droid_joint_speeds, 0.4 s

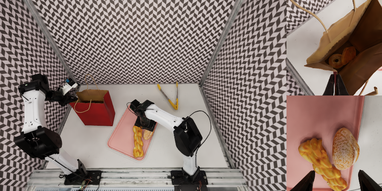R joints 44 108 89 -69 2 66, 265 -58 91, 4 -1 -100, -37 -93 0, 76. L joints 24 100 110 -82 36 62, 370 361 270, 46 -43 -78, -68 -73 -1, 2. Camera -104 -58 878, 63 1 -78, 0 -100 -2

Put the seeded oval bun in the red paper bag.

[-0.01, -0.02, -0.06, 0.03, -0.01, 0.01, 0.19, 0.00, 0.00, 0.00, 0.00, 0.00, 0.00, 0.99]
